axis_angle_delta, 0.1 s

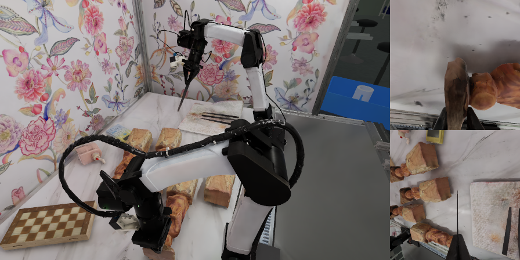R 374 -300 237, 17 46 -87, -10 -87 -48, 2. L 207 348 87, -11 6 -99, 11 -99 -7, 24. Camera 11 595 675, 28 -75 -59, -94 -34 -1

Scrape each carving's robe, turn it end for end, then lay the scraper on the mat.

right position: -0.6 -0.1 -0.1; rotation: -0.05 1.00 -0.01 1.6; gripper: 0.0
left position: 2.2 1.3 -0.1; rotation: -0.22 -0.85 -0.48 6.2; gripper: 0.0
